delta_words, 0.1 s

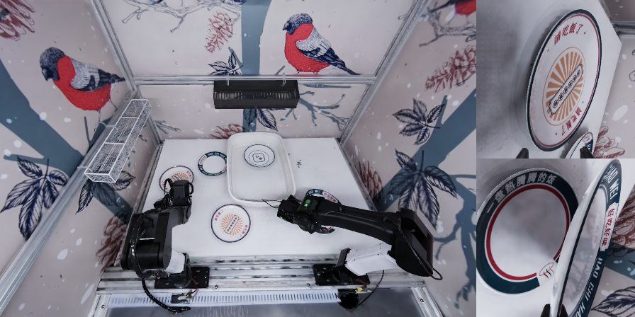R 324 746 330, 53 72 44, 54 -69 49, 4. L -274 806 476, -35 59 73, -25 -81 54, 34. Camera 868, 0 76 65, 100 0 0

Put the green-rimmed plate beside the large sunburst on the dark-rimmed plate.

R right 1 down 17 near 1 tipaway 0 close 4 L right 0 close 1
